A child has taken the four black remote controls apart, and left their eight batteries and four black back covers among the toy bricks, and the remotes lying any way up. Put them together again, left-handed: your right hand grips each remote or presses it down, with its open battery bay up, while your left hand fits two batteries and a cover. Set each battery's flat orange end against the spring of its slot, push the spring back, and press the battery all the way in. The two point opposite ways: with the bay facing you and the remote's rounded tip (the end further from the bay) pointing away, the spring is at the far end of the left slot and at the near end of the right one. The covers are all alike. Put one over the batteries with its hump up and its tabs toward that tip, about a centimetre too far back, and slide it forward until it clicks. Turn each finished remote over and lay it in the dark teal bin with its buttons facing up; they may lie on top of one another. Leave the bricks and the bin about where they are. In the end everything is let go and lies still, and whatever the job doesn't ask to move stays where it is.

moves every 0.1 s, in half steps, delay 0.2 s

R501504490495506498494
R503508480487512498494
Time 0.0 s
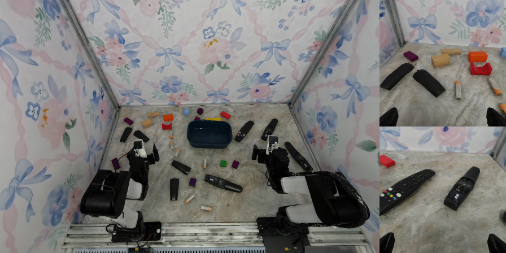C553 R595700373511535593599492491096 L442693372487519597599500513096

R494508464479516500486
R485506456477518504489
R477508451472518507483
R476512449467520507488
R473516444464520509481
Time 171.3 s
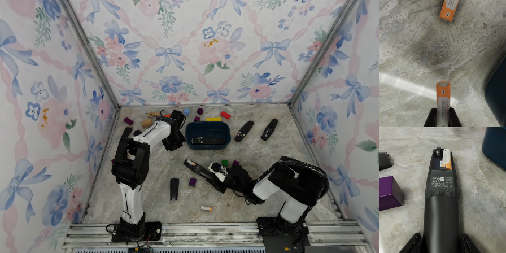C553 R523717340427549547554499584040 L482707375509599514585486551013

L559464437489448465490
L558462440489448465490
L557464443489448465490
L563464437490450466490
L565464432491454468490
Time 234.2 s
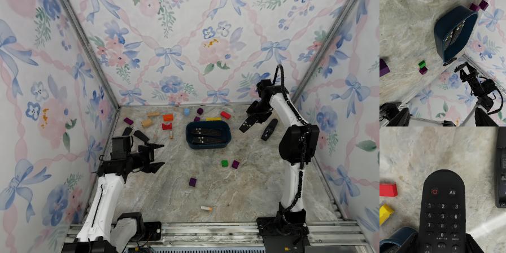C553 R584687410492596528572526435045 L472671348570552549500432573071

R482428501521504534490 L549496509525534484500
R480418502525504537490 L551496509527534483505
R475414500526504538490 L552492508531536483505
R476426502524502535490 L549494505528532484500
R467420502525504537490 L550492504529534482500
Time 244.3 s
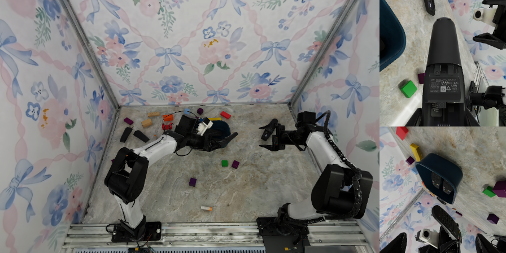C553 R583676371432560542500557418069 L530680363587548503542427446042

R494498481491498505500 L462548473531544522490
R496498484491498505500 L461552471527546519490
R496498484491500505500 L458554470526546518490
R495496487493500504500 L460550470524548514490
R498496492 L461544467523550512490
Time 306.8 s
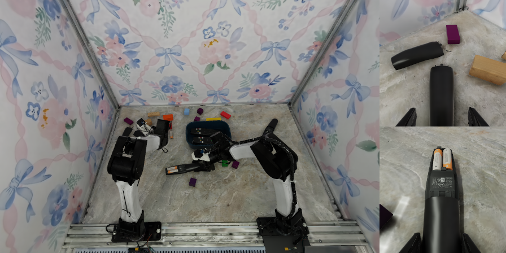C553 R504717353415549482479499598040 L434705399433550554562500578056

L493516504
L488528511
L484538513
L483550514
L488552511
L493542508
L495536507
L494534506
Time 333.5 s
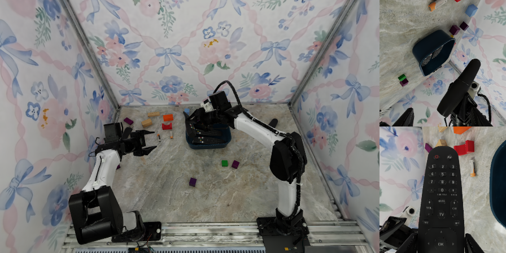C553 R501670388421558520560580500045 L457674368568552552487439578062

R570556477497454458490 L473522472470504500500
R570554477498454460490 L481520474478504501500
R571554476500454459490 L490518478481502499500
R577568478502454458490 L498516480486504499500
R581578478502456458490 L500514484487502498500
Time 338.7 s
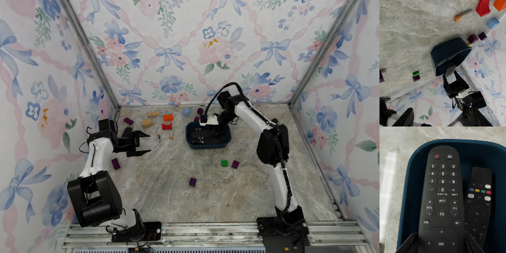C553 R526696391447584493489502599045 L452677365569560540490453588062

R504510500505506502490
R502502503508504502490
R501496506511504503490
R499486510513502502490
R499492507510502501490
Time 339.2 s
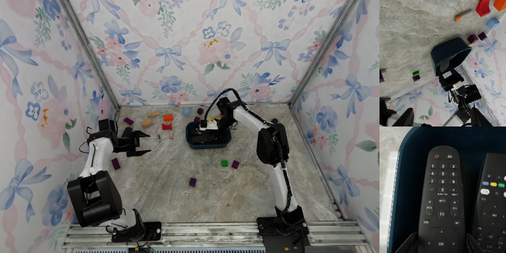C553 R527705389448585491491505599045 L452677365569560540490453588062

R501498506510502501490
R503498505507502501490
R503504505506500499490
R503510505
R503514505
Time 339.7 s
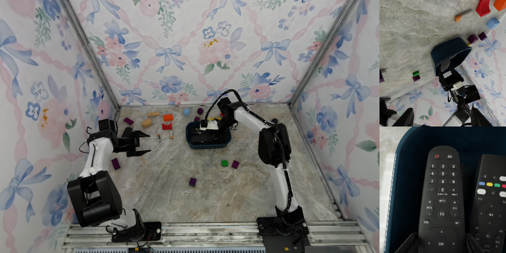C553 R527705390446584493492503600045 L452677365569560540490453588062

R504514507
R503514505
R504514507505500497490
R503514505505500497490
R503514505505500497490
R504514507505500497490
R504512507505500497490
R503512505505500497490
R503512505504500495490
R503512505504500495490
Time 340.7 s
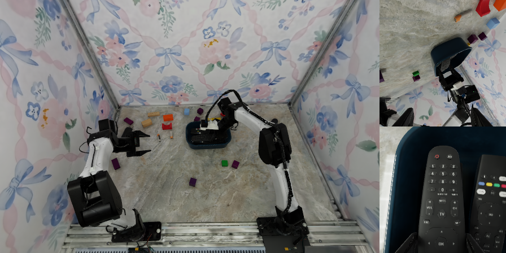C553 R527705390445583493492503600045 L452677365569560540490453588062

R503512505504500495490
R503512505504500495490
R503512505
R503512505504500495514
R503512505504500495508
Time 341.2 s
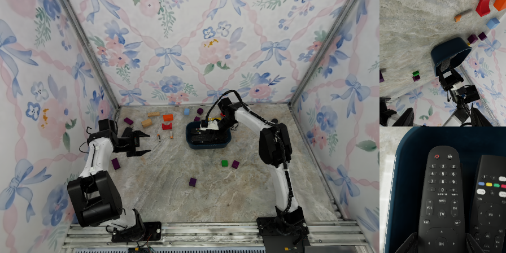C553 R527705390445583493492503600045 L452677365569560540490453588062

R503512505504500495507
hold
R499498494
R498498492
R498498492
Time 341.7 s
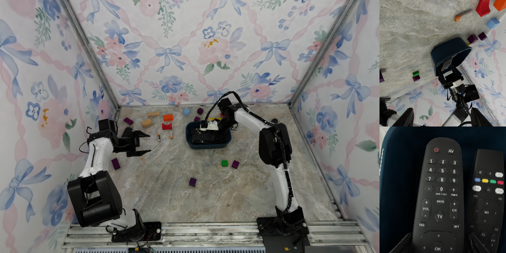C553 R528707392447585497493499600053 L452677365569560540490453588062

R503488494
R510480497
R513470499
R517464502
R513458507497500502500
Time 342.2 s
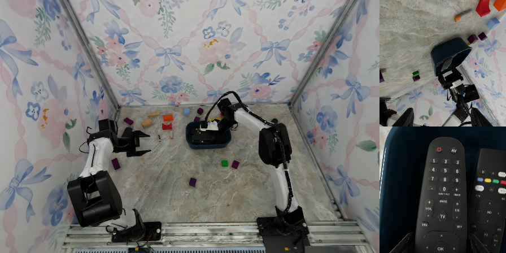C553 R528707391448585496492500600053 L452677365569560540490453588062

R513454511
R510452517
R510460510
R510462501494500501500
R512460493492500502500
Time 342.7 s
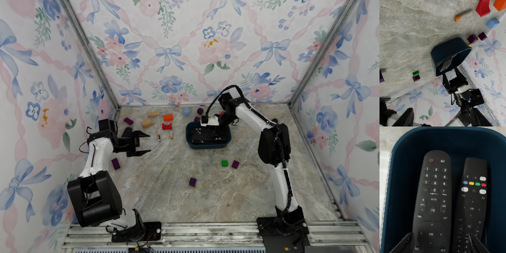C553 R528699394447585497492498600053 L452677365569560540490453588062

R521434493497500504500
R528412496505500504500
R554420502504508500500
R575432504505516493500
R594440505504522486500
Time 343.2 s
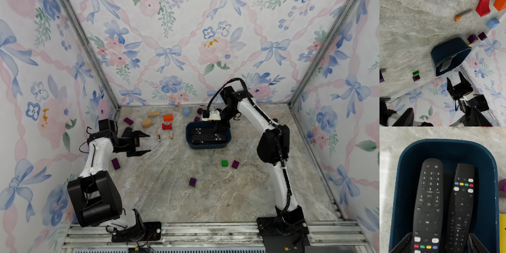C553 R530691396447585498492497600053 L452677365569561540490453588062

R577440503508518489500
R578452500504520486506
R582470500497522483506
R595486502493526479500
R578486500495522482500
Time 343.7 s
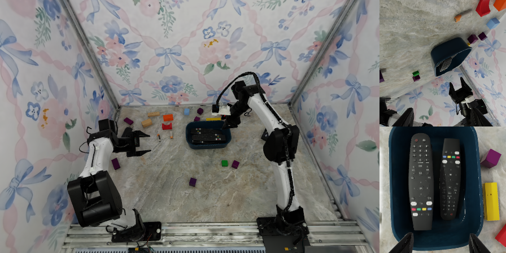C553 R543686399453588504502496600056 L452677365569561540490453588062

R584486506496524484500
R586490507496524484500
R594494509495528482500
R574492505497522486500
R577494507497524486508
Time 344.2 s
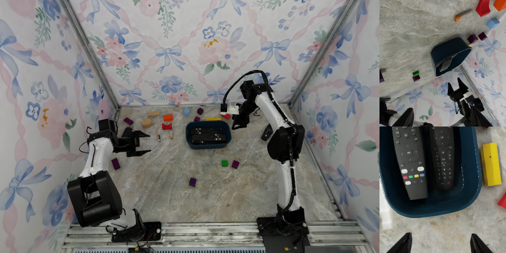C553 R558688400464593505514500599058 L452677365569561540490453588062

R582500507498524485508
R592504509497528483500
R575502504497522486500
R579502506499524487500
R582506507498524485500
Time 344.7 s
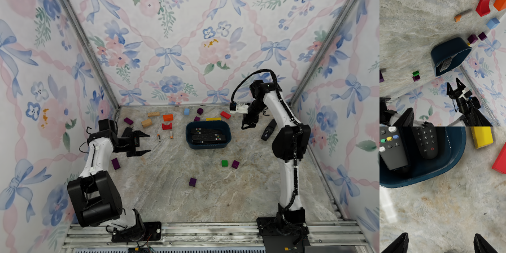C553 R572690403474596508528500596066 L452677365569561540490453588062

R592512509497526483500
R573504508498522488500
R578510509498522488500
R582514512498524488500
R592516513499526487500
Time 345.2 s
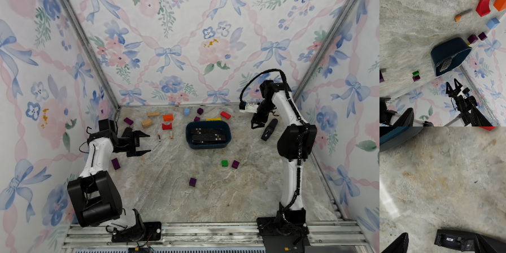C553 R587692404483598509540498592066 L452677365569561540490453588062

R600516515502524487500
R604516518503522489500
R595518518504518491500
R565512514503512494500
R552514512504506495500
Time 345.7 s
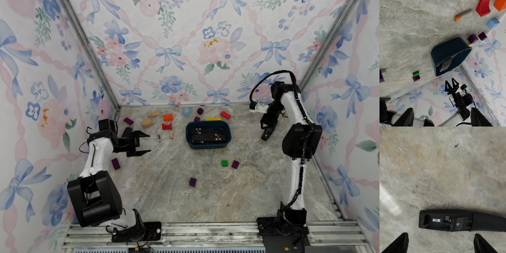C553 R603696406491599510552496586066 L452677365569561540490453588062

R545512511505504497500
R543516511
R538520506
R530518501497546506500
R520514498492592514500
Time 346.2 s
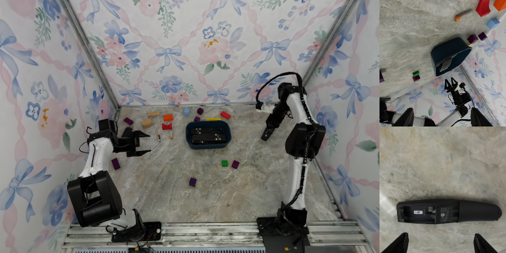C553 R612699409493599513555493583066 L452677365569561540490453588062

R511508496490630519500
R508502498489652522500
R510496497489662522500
R510496497489668522500
R510496497490670524500
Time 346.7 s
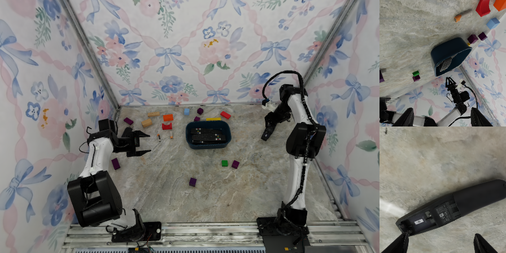C553 R613702409494599512592501540066 L452677365569561540490453588062

R510496497490672524500
R514504497491626517500
R515506498494580510500
R518510499497544506500
R517514502497524504500
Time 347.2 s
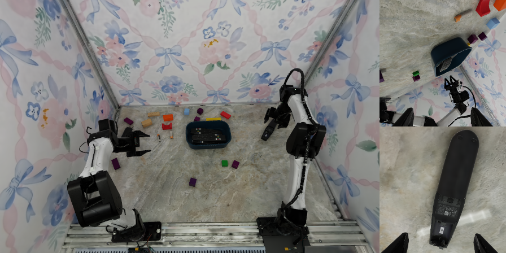C553 R613702409495599511588510454066 L452677365569561540490453588062

R516514500499514503500
R512516500499510503500
R508514502498506505500
R508512502498506505500
R508508502499504503500
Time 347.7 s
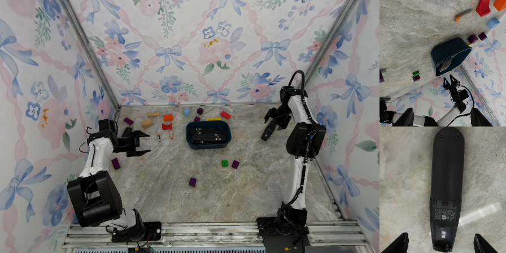C553 R614705409494599510581511443066 L452677365569561540490453588062

R511500503
R511490503
R511490503503504501500
R511490503503504501500
R511490503
R507494501
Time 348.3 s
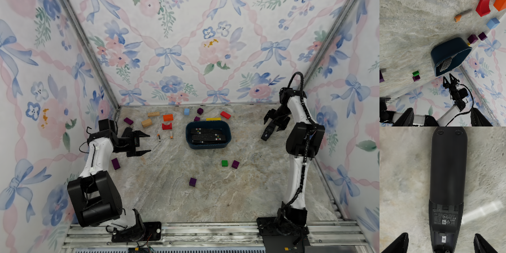C553 R614707409493599509581512443066 L452677365569561540490453588062

hold
hold
hold
hold
hold
hold
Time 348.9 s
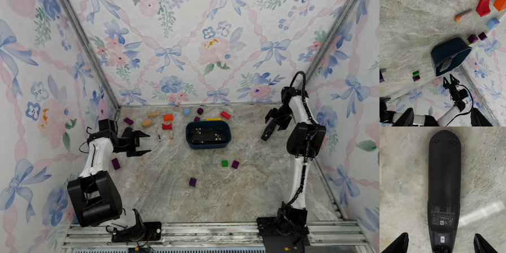C553 R615706409493599510580512441066 L452677365569561540490453588062

hold
R498516501
R497530504
R497542504497500499500
R500534504
R501532506
R501532502
R500534500497500499500
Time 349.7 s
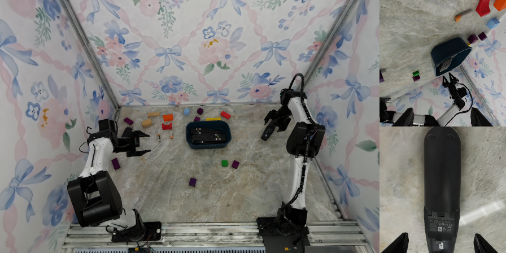C553 R615709409492599509580512441066 L452677365569561540490453588062

R499534498
R498532501496500500500
R499534498
R497532499
R498522501
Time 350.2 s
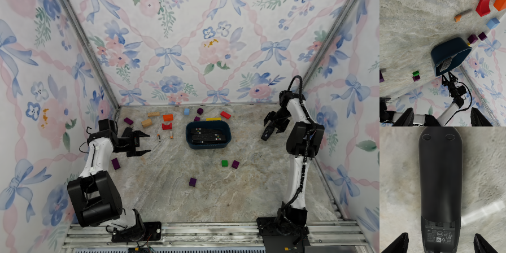C553 R615714409492599508580511441066 L452677365569561540490453588062

R499514503
R498514501
R499514498
R499514498
R499514498
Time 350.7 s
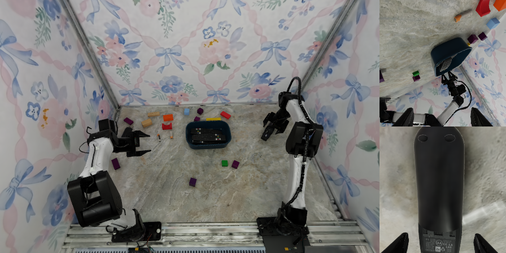C553 R615715410492599508580511441066 L452677365569561540490453588062

R498514497
R498512497
R498508497
hold
hold
R498496501
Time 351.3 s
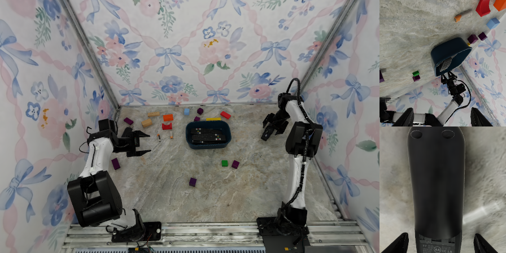C553 R615717409492599507580511440066 L452677365569561540490453588062

R498496501
R498496501
R500496500
R500496500
R500496500
R500496500
hold
R501496502500502500460
R500496500500500500460
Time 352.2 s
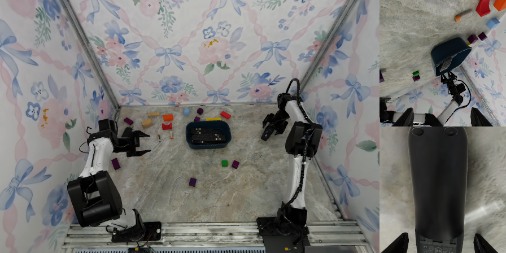C553 R615717409492599507580511441066 L452677365569561540490453588062

R500496500500500500460
R503496501500500500460
R503496501500500500460
R501496502502500499460
R501484502
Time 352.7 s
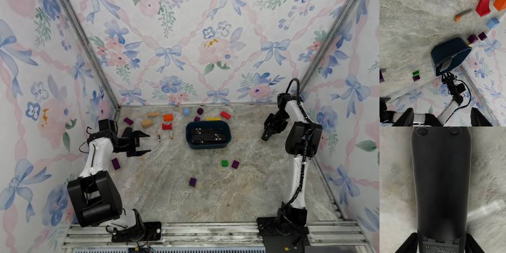C553 R615717409491599507580511441045 L452677365569561540490453588062

R503472501501500497490
R486454499502512495490
R470438499504522491490
R442448491505536488490
R422446488508544486490
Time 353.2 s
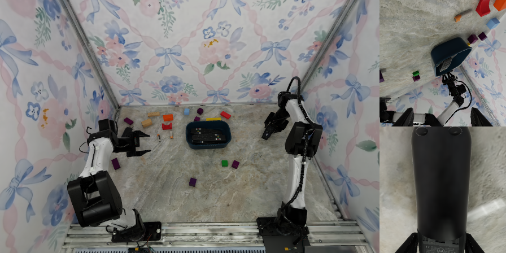C553 R614715409493600506578510439045 L452677365569561540490453588062

R416444489513550486490
R420446501517554486490
R448458506517544489490
R456472504512538493490
R459480500511530496490
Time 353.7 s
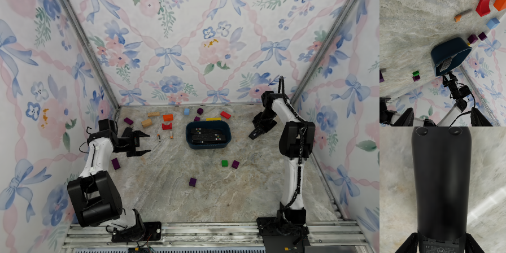C553 R595710406502600507562504422045 L452677365569561540490453588062

R467480498510522497490
R482474501513560502490
R492468507516602507490
R504466507515638510490
R508466507516654512490
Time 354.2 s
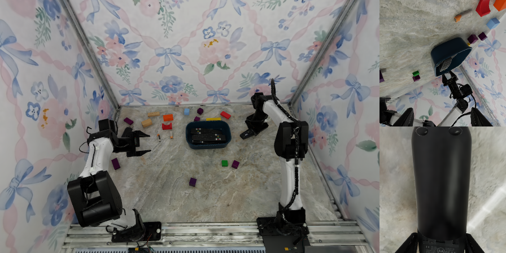C553 R588712405504600506539504408045 L452677365569561540490453588062

R506478506514616508490
R503488505512574505490
R502490503510538501490
R500490504511520499490
R501492506510510497490
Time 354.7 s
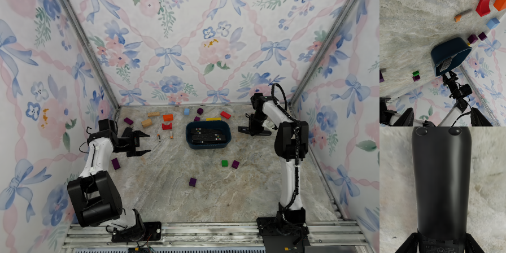C553 R588713406504600506479507403045 L452677365569561540490453588062

R501494506510504497490
R503486505510502497490
R505490504508502498490
R505490504507502496490
R505488504507502496490
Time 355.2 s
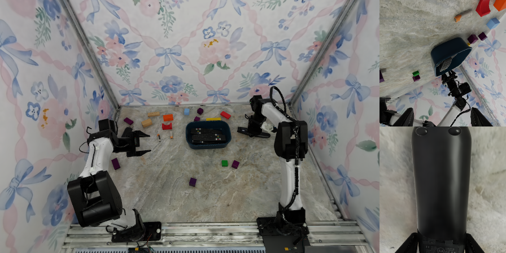C553 R588716406504600507473508404045 L452677365569561540490453588062

R502492503506500499490
R501498502
R497502504504500500490
hold
hold
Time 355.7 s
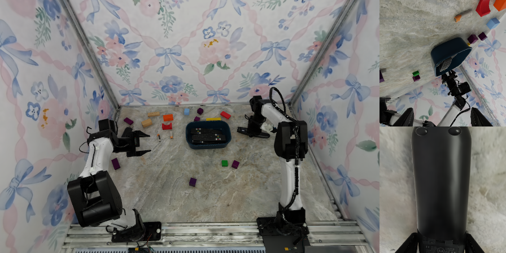C553 R588717407504600508473509404045 L452677365569561540490453588062

hold
hold
hold
hold
hold
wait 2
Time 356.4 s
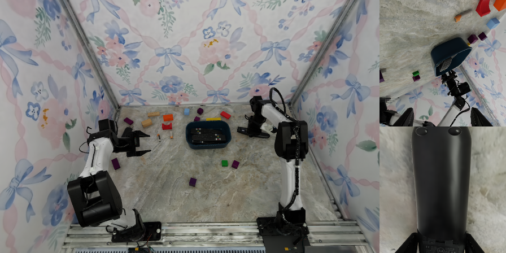C553 R588717407504599509473510404045 L452677365569561540490453588062

R500498500500500500522 L499506507502506508500
R500498500500500500522 L502516515503514517500
R500486496498500501520 L505522529506524527493
R504474491 L509530541507534533493
R507448487 L510534543509540536492
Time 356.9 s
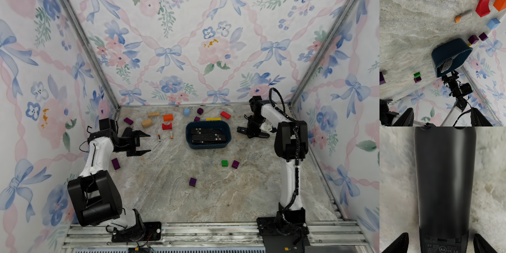C553 R587717407504599511473512404066 L452677366568562539494452587061

R507420487 L509536541510542538500
R510392492499500503500 L509536536510542538494
R511376496503500505500 L507534533509542536495
R513396490501500506500 L502530524505532529500
R517414481504494519500 L503530526505534529495
